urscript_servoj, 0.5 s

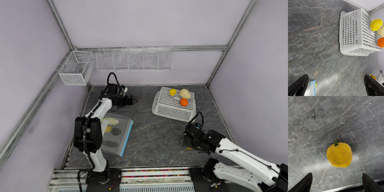R joints 42 54 40 -65 16 56, 150 -230 102, 32 -7 -95, -26 -97 -1, 85. L joints -6 102 78 -31 35 -14, 429 156 163, 39 -63 -67, -21 -77 60, 95. Camera -116 78 886, 64 -2 -77, -2 -100 0
servoj([0.7387, 0.9434, 0.6903, -1.1373, 0.2825, 0.9765]) # right
rq_move(29) # right
servoj([-0.1132, 1.7811, 1.3636, -0.5455, 0.6193, -0.2483]) # left
rq_move(3) # left

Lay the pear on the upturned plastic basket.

servoj([0.7955, 0.9358, 0.6709, -1.1492, 0.3269, 1.0510]) # right
rq_move(27) # right
rq_move(0) # left
